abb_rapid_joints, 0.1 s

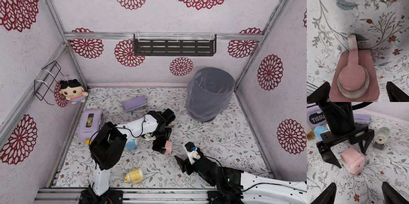R joints 69 47 18 -2 29 16, 173 -81 132, 73 52 -44, 59 -81 1, 73. L joints -45 112 83 -54 14 -118, 248 -2 66, -7 -26 -96, 95 -32 2, 86. Camera -131 59 879, 65 0 -76, 0 -100 0
T_ROB_R: MoveAbsJ [68.5,46.9,17.7,-2.0,29.0,16.4], vmax, fine, tool0;
T_ROB_R: g_MoveTo 72.5;
T_ROB_L: MoveAbsJ [-45.3,112.1,83.4,-53.9,14.1,-117.7], vmax, fine, tool0;
T_ROB_L: g_MoveTo 86.1;

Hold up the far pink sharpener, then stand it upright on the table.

T_ROB_R: g_MoveTo 72.4;
T_ROB_L: MoveAbsJ [-45.5,114.1,83.4,-54.0,13.3,-117.7], vmax, fine, tool0;
T_ROB_L: g_MoveTo 77.4;
